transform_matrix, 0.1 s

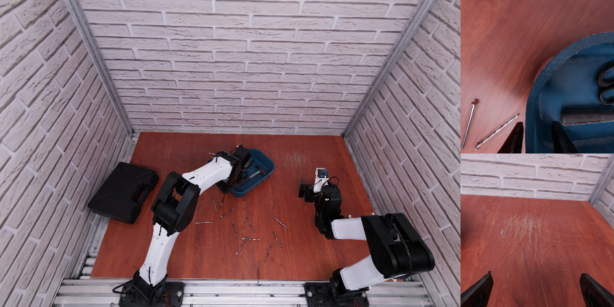R 389 -298 93, 93 -9 -35, -7 -99 9, 89. L 395 59 46, 24 4 -97, 63 -77 13, 29. Camera -106 74 887, 63 -2 -78, 0 -100 3
right matrix: 0.352 -0.065 0.934 0.389 0.062 -0.994 -0.093 -0.298 0.934 0.091 -0.346 0.093; gripper: 0.089
left matrix: 0.739 0.627 0.245 0.395 0.640 -0.768 0.035 0.059 0.210 0.131 -0.969 0.046; gripper: 0.029

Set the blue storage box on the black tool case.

left matrix: 0.747 0.621 0.236 0.396 0.632 -0.774 0.034 0.064 0.204 0.124 -0.971 0.041; gripper: 0.000
